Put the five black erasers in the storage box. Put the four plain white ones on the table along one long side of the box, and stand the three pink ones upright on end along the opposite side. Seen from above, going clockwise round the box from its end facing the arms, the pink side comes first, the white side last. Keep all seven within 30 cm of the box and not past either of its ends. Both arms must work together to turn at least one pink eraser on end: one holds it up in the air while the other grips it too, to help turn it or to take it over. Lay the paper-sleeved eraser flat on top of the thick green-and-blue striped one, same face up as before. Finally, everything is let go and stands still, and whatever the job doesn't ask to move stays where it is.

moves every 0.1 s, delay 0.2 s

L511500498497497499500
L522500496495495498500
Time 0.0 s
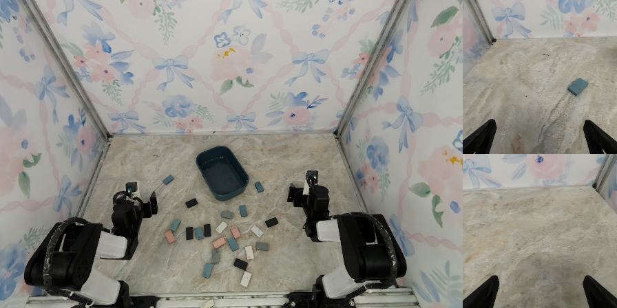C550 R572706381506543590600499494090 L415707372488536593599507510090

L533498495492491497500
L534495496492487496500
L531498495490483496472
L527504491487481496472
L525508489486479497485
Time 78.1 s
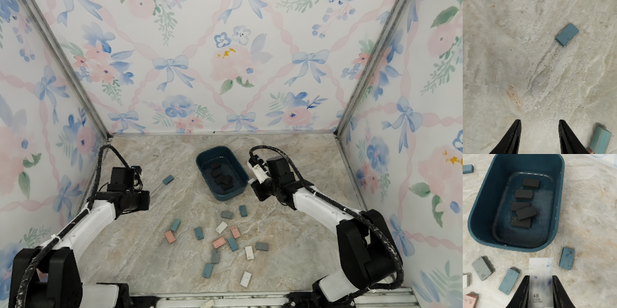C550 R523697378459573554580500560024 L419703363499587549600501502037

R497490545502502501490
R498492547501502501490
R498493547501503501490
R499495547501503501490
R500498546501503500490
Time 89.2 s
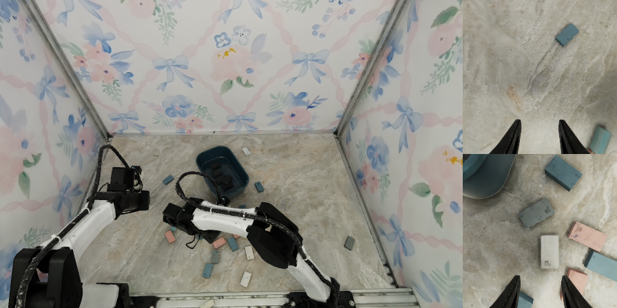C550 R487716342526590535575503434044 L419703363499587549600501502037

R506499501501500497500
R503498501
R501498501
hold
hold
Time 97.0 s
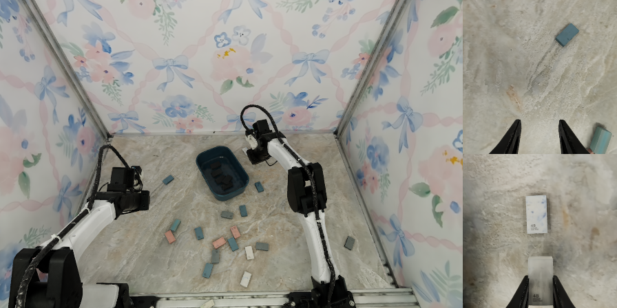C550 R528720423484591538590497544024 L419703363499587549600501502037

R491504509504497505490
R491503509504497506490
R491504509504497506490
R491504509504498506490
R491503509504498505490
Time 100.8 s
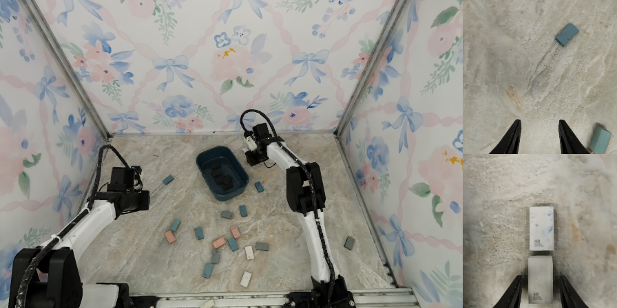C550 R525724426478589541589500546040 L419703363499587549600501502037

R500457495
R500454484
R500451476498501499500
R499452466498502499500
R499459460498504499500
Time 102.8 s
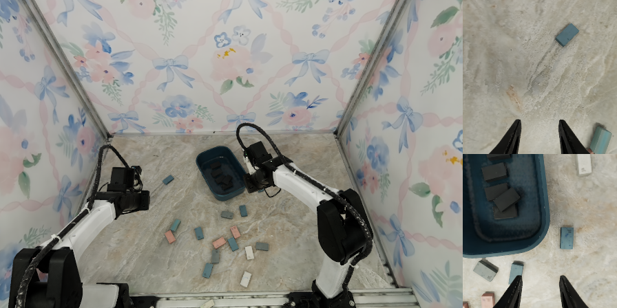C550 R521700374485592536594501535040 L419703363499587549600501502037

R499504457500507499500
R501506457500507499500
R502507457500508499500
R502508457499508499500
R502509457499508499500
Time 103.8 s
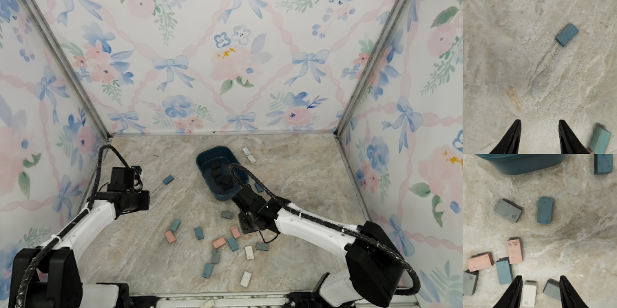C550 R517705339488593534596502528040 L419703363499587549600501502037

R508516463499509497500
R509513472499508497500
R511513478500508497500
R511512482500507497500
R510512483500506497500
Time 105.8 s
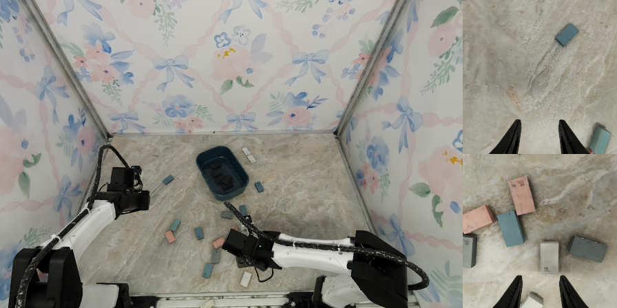C550 R516716318492594532598503517040 L419703363499587549600501502037

R505502499
hold
hold
hold
hold
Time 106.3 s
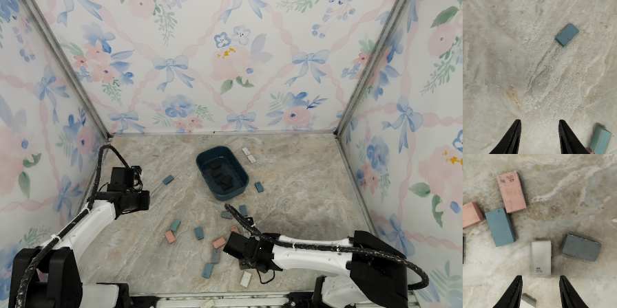C550 R518717318494594533599500517040 L419703363499587549600501502037

R499505502
R499511504
R499511504
R497512505
R496510506
R496510507
R497510507
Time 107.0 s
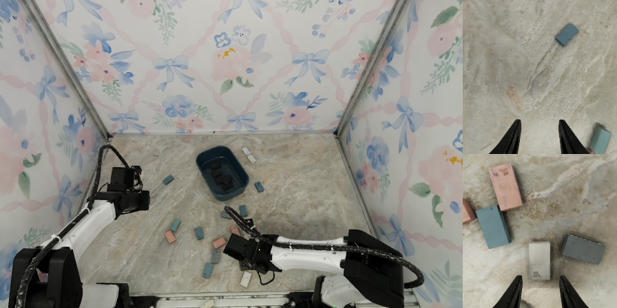C550 R518720318495594533599499517040 L419703363499587549600501502037

R496507506
R496507505
R496508505
R498508504
R499506503
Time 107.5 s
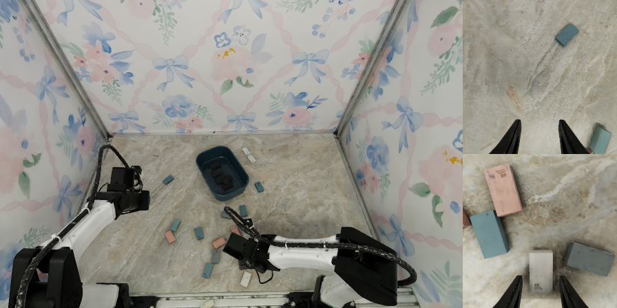C550 R517723320495594534599500517040 L419703363499587549600501502037

R498503503
R498502502
R498502502
R499502501
hold
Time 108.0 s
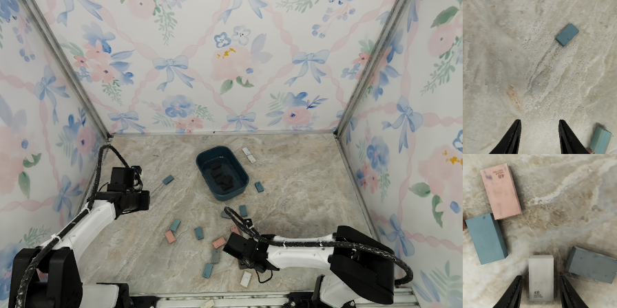C550 R517724321494594534599500517040 L419703363499587549600501502037

hold
hold
hold
hold
hold
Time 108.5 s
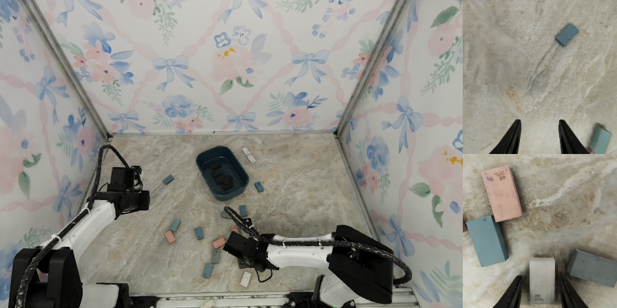C550 R517725321494594534598500518040 L419703363499587549600501502037

hold
R500500500500500499475
R500500500500500499475
R500500500499500499486
R500500499499500500492
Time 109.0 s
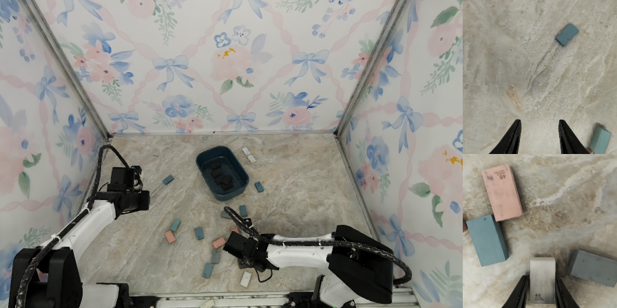C550 R517725321494594533598500518023 L419703363499587549600501502037

R500500500500500500492
R500500500500500500492
R500489500
R500479500
R501469511500499500490
R500460523
R501461533501497502490
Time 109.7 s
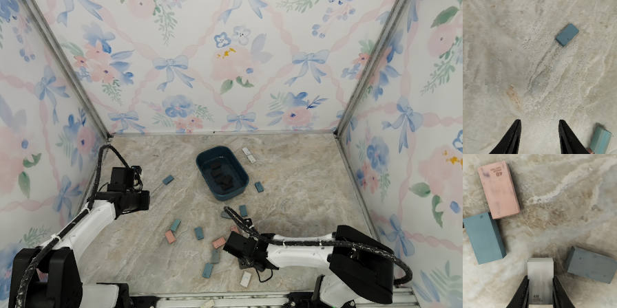C550 R518723321496595532598498518023 L419703363499587549600501502037

R503466535501494501490
R504471535501492500490
R504472536501491500490
R502473537501491501490
R501475539501491501490
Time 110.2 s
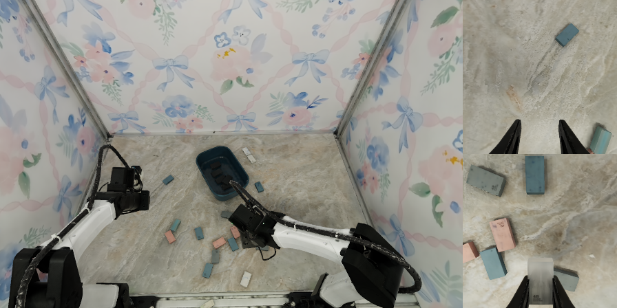C550 R520712334495594533598499517023 L419703363499587549600501502037

R501479539500491500490
R501480539500491500490
R500480540501491500490
R501480540501491501490
R501481541501491501490
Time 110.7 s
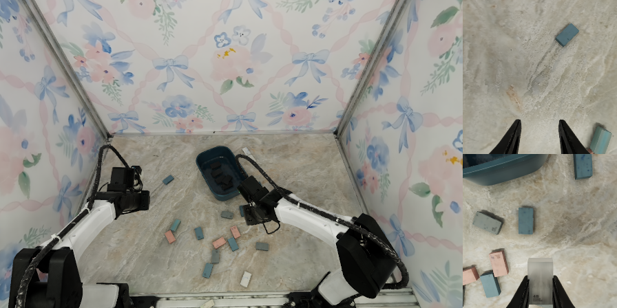C550 R523706350493595532597499523023 L419703363499587549600501502037

R501482541501491501490
R501483542501491501490
R501484541501491501490
R502485542501492501490
R502486542502492501490
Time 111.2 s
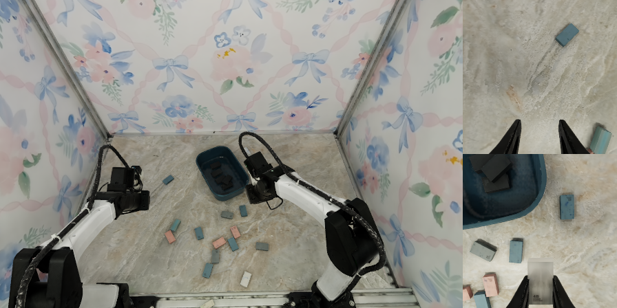C550 R525701369491595531596500529023 L419703363499587549600501502037

R502488542501492501490
R502490542501492501490
R502492542501492501490
R503494542501492501490
R503498541501492501490
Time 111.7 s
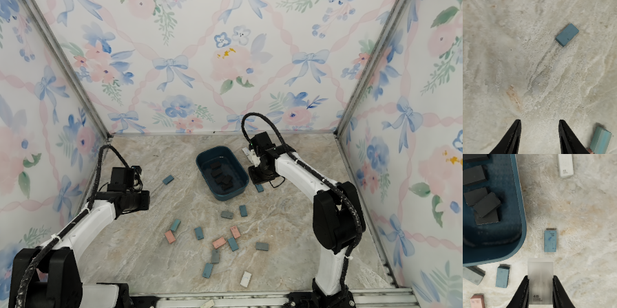C550 R528699385490594531594499535023 L419703363499587549600501502037

R503500541501493502490
R502506539501493502490
R502509538500493502490
R501515535500493501490
R500520533501494501490
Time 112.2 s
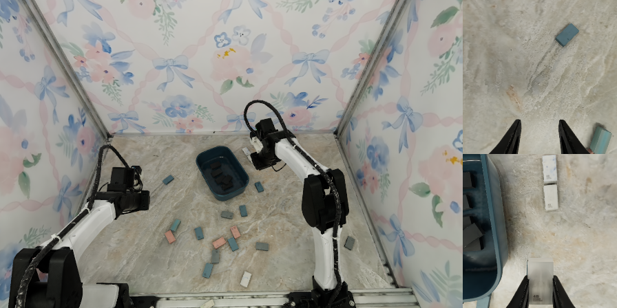C550 R531702402488594531592499540023 L419703363499587549600501502037

R499526525501495501490
R498527519501495502490
R496519516502496502490
R495513516504497503490
R494509514505498503490
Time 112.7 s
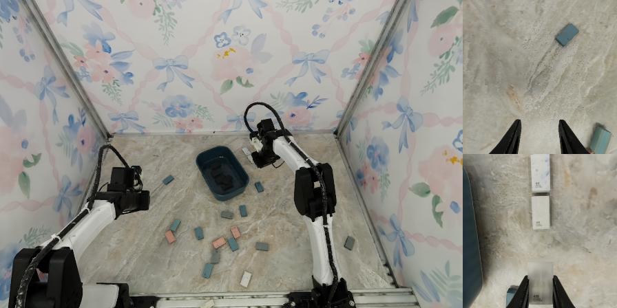C550 R533715411487596527589499545023 L419703363499587549600501502037

R494508513505498503490
R495511510504499503490
R496514507502499502490
R497512505
R497510504
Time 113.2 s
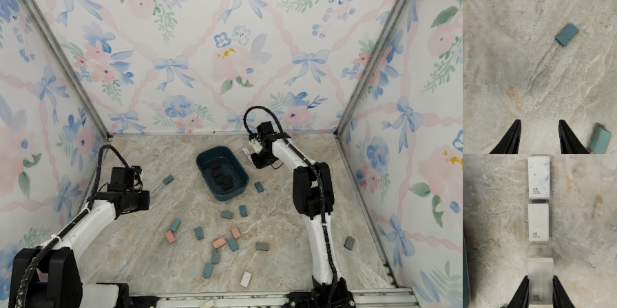C550 R532719414486594530589499546023 L419703363499587549600501502037

R497509504
R497510504
R497511504
R497510503
R497508503
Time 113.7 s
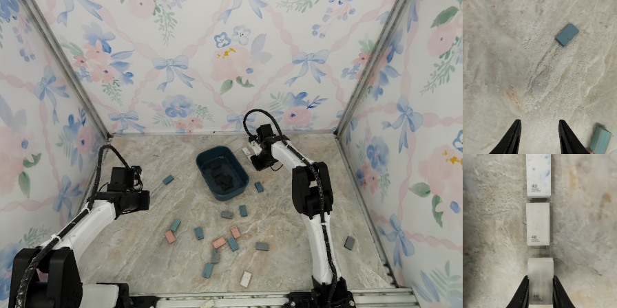C550 R532722415486594530589499546023 L419703363499587549600501502037

R497505503
R497503503
R497503503
R497503502
R498502502
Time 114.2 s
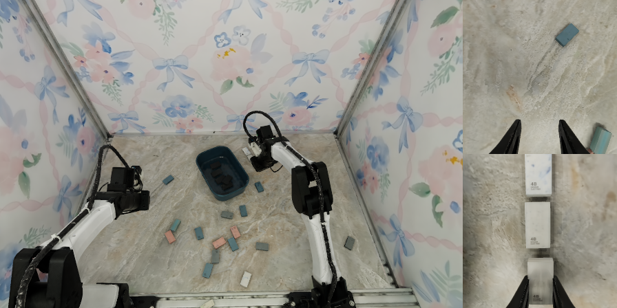C550 R532723415486594530589499546023 L419703363499587549600501502037

R498501501
hold
hold
hold
hold
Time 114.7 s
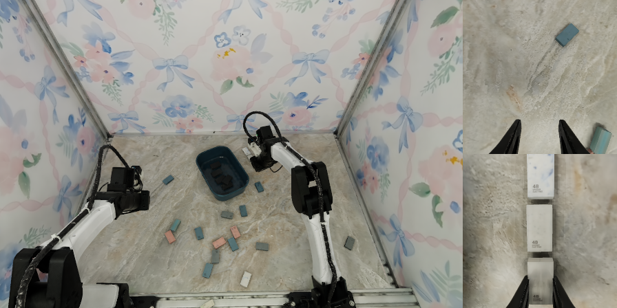C550 R531724415484594531589500546023 L419703363499587549600501502037

R500500500500500500518
R500500500500500500518
R500500500500500500513
hold
hold
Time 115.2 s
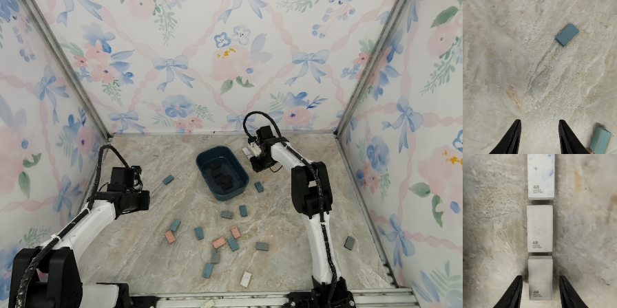C550 R531724415484594531589500547040 L419703363499587549600501502037

hold
R500489500
R500478500
R500464498
R499451498
R498446490501503500506
R496443481500504500506
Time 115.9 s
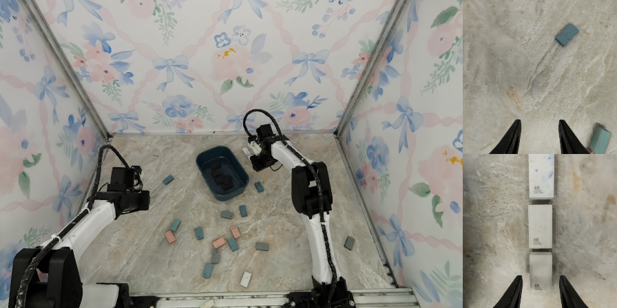C550 R531720415485594529589500547040 L419703363499587549600501502037

R495442470501507500500
R494443465502509500500
R491452458501510499500
R491461457501511499500
R493470456500513499500
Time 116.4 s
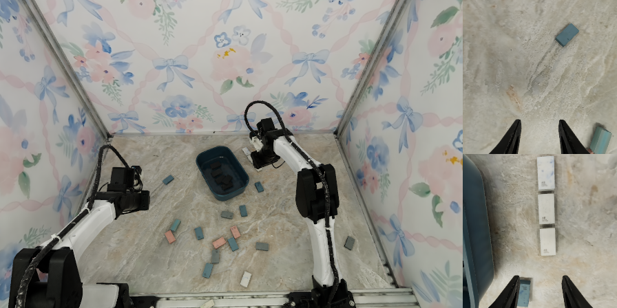C550 R530706405486595528591502542045 L419703363499587549600501502037

R495475455500514499500
R495476457501514499500
R494476458502514499500
R493478459503515499500
R494480459503515499500
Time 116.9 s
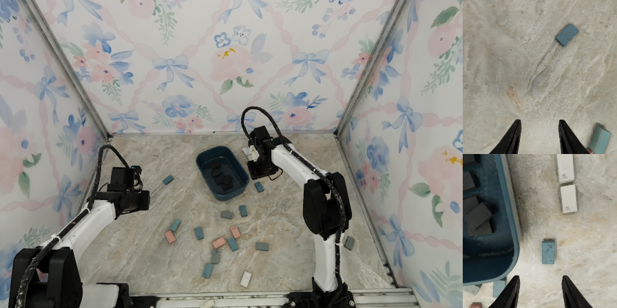C550 R527702388490597524595502532045 L419703363499587549600501502037

R495483459503515500500
R496484460503515500500
R496486460503516500500
R495487460504516500500
R495489459503516499500
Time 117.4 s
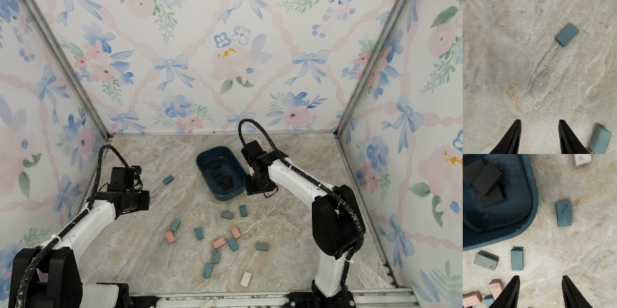C550 R523701368495597522598501518045 L419703363499587549600501502037

R496490459503516499500
R497492460503516499500
R500494458502516499500
R500495458502516499500
R500495458502516499500
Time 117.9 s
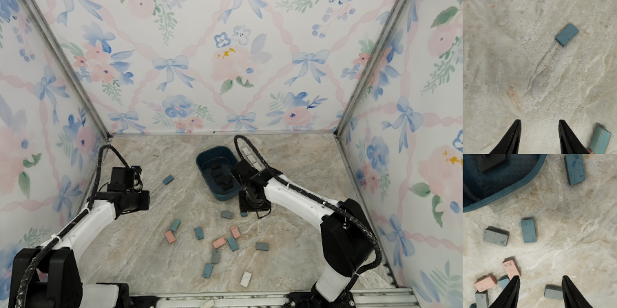C550 R519702353498598522600501506045 L419703363499587549600501502037

R500496458502517499500
R501498458502517499500
R502499458502517499500
R502500459502517499500
R502501459502517499500
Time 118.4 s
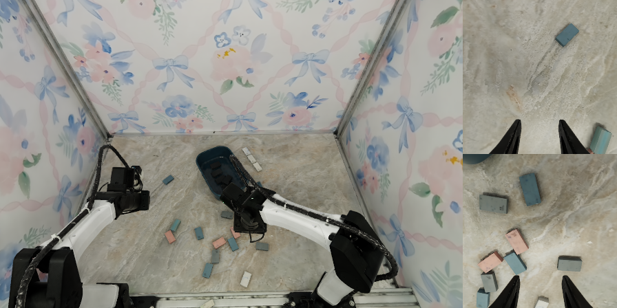C550 R515705333501598519600501492045 L419703363499587549600501502037

R503502460502517499500
R503503460502517499500
R503504461502517499500
R503505463502517500500
R504505467502516500500
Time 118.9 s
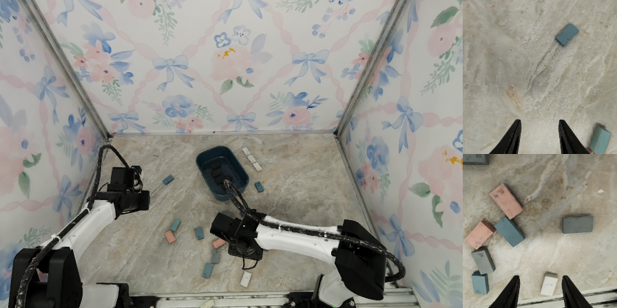C550 R513709317504599516598500480045 L419703363499587549600501502037

R504503476502514500500
R502502481502512501500
R502503484502510501500
R503504484502509500500
R504504486502507499500
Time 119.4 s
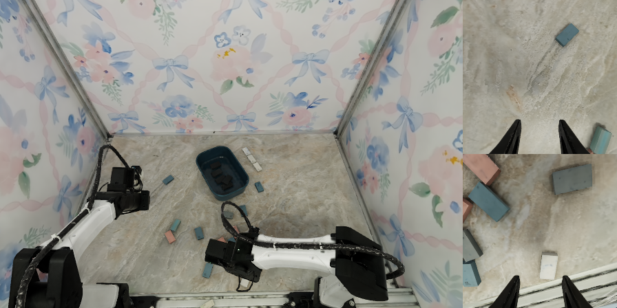C550 R512712305505599515595500468045 L419703363499587549600501502037

R503503489502507499500
R505502494501505499500
R506503496501504498500
R507504497502503498500
R506506496502503498500
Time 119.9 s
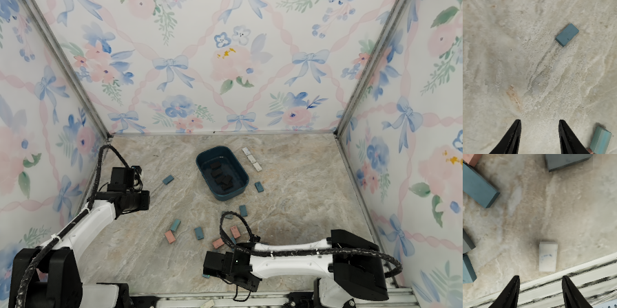C550 R511715300505599514592501462045 L419703363499587549600501502037

R506506495502503498500
R506504496502503498500
R506501498502502498500
R506499499
R507499500
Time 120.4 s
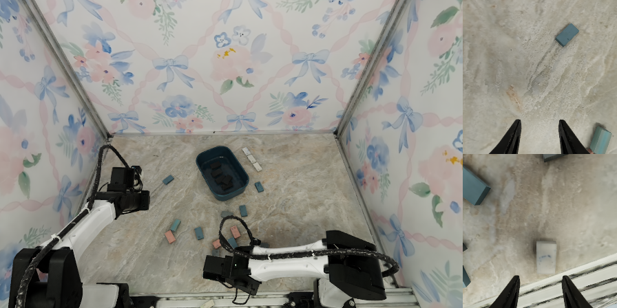C550 R511717299505599514592501460045 L419703363499587549600501502037

R507498500
R507498500
R507498500
R507498500
R506498501
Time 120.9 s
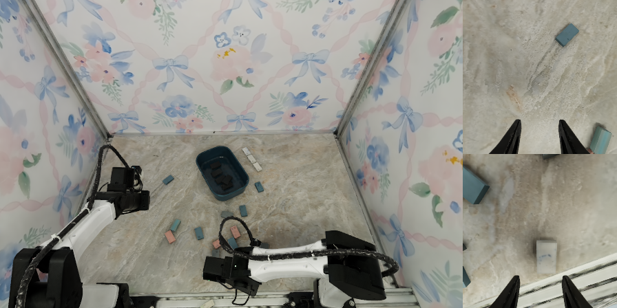C550 R511717298505599514591501459045 L419703363499587549600501502037

R504498502
R502498502
R500498502
R499498501
R499498501
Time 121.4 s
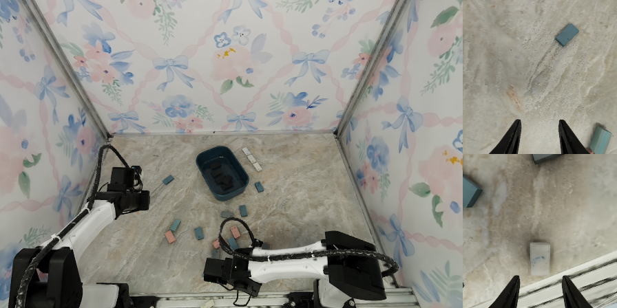C550 R513717298508598515591499459045 L419703363499587549600501502037

R499498501
R499499500
hold
hold
hold
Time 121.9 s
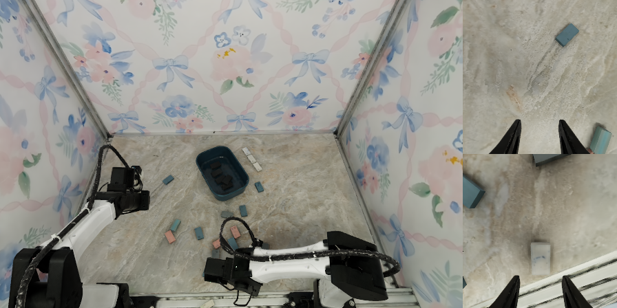C550 R513717299507598516591500459045 L419703363499587549600501502037

R500507501
R500512502
R500515502
R497515502
R496512502
R496512503
R497512503
R498514503
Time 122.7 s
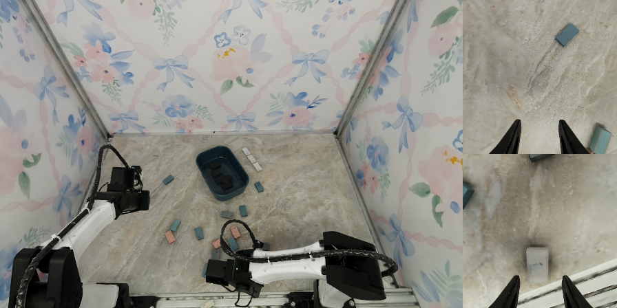C550 R513720299507599516591500459045 L419703363499587549600501502037

R498515503
R498512503
R497509503
R497506502
R498506502
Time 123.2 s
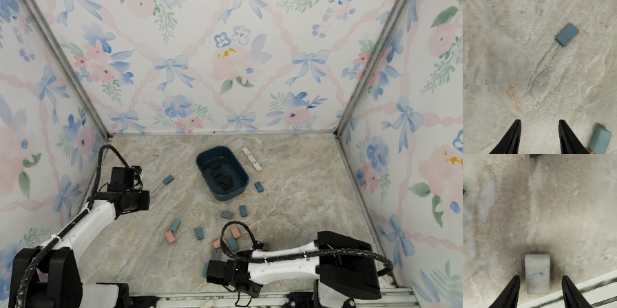C550 R513723299507599516591500459045 L419703363499587549600501502037

R499506501
R499506501
R500504501
R500502501
hold
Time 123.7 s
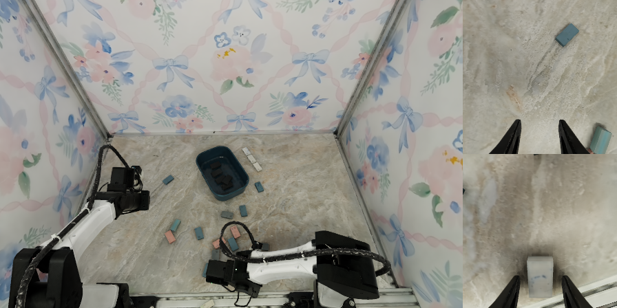C550 R513725299507599516591500459045 L419703363499587549600501502037

hold
hold
hold
R500500500500500500469
R500500500500500500469
R500500500500500500484
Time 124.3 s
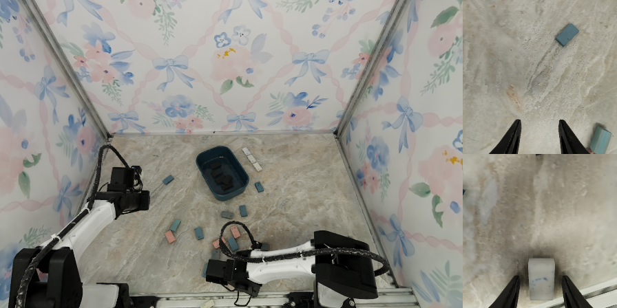C550 R513725300507599516591500459031 L419703363499587549600501502037

R500500500500500500492
R500500500500500500492
R500500500500500500492
R500490500
R500479500
R502470510500497500490
R502461520500495502490
R505462531500492502490
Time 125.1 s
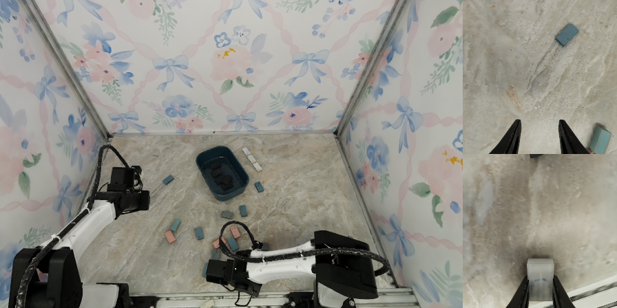C550 R514723300509598515592498460024 L419703363499587549600501502037

R509467534500489501490
R510473535500486500490
R509476536500485500490
R507476537501484501490
R505476539501483502490
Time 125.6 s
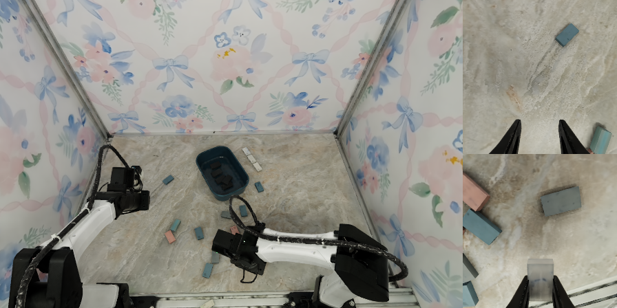C550 R517714313507599515593499465023 L419703363499587549600501502037

R504477539501483502490
R503478540501483502490
R502480540501482503490
R503484539500482502490
R503487539499482502490
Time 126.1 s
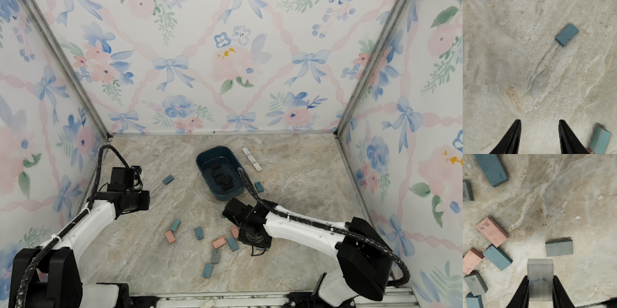C550 R522707331505598518598499479023 L419703363499587549600501502037

R501487540499483502490
R500487541500483503490
R500488541500483503490
R501489541501483503490
R501489542501483503490
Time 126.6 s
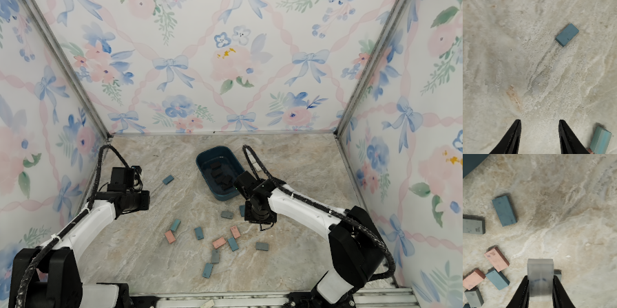C550 R526704348504599517600497494023 L419703363499587549600501502037

R500490542501483504490
R500490543501483504490
R500491544501483504490
R500492543501483504490
R500494543501483504490
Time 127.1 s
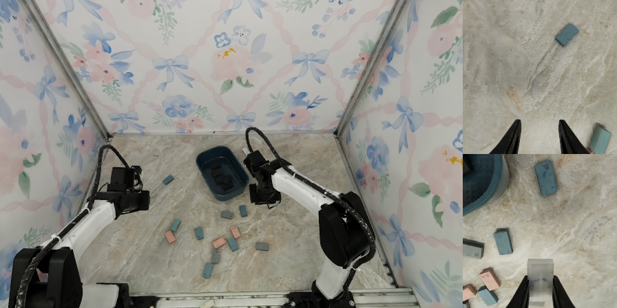C550 R530703363502599517600497508023 L419703363499587549600501502037

R501495543501484504490
R501497543501484504490
R501498543501484504490
R501501542501484504490
R500503541501485504490
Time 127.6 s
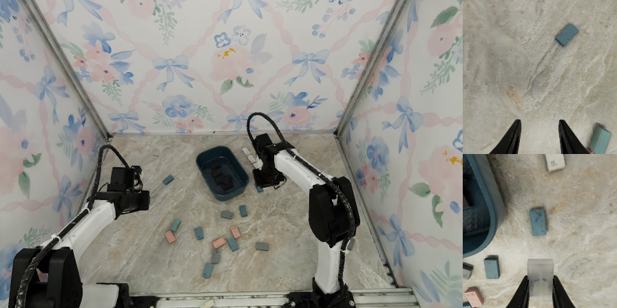C550 R535704382499599516597497525024 L419703363499587549600501502037

R500508539501485504490
R500511538501486504490
R499517534501487504490
R497519529501489504490
R495515520501491504490
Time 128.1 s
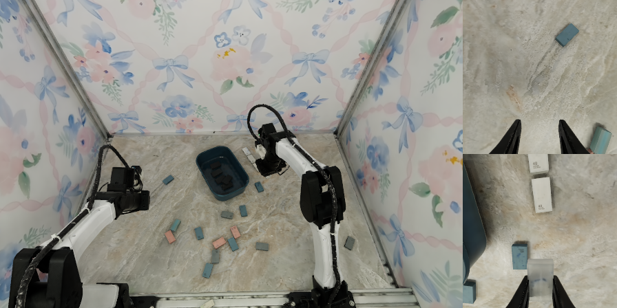C550 R538710398497599516592497539023 L419703363499587549600501502037

R492513515502493504490
R491510513503495505490
R490509513504497505490
R491510512503498505490
R492511509502498505490
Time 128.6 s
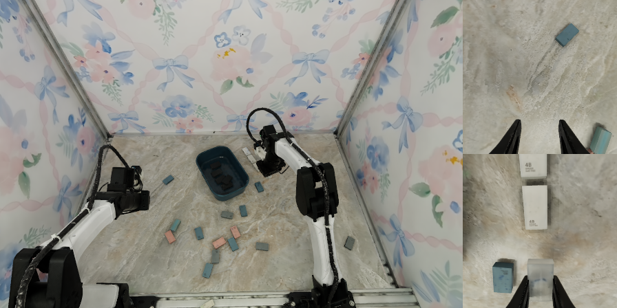C550 R539718401497599513589497545023 L419703363499587549600501502037

R493512506501499505490
R493512505501499505490
R492511505501499504490
R492511505501499504490
R492509504501499504490
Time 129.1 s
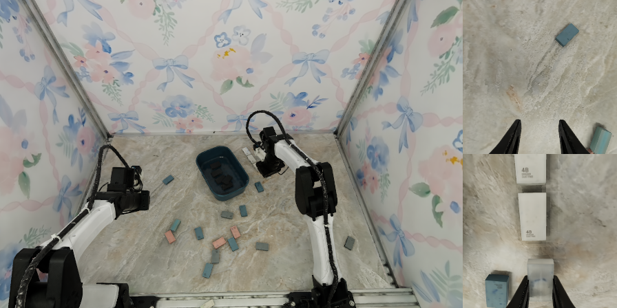C550 R539721402496599514589497546023 L419703363499587549600501502037

R492507504501499504490
R492504503501499504490
R492503504501499504490
R492502503501499504490
R492502503501499504490
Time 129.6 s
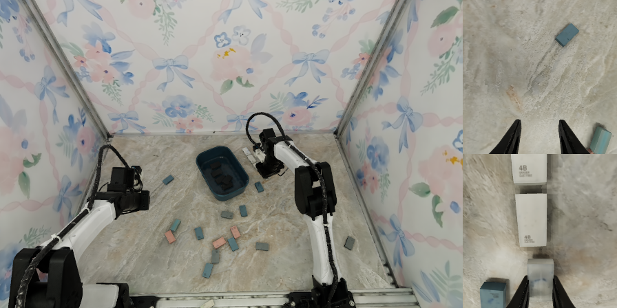C550 R539723403496599514589497546023 L419703363499587549600501502037

R493502502501499504490
R495502501500499503490
R496502500
R498500501
hold
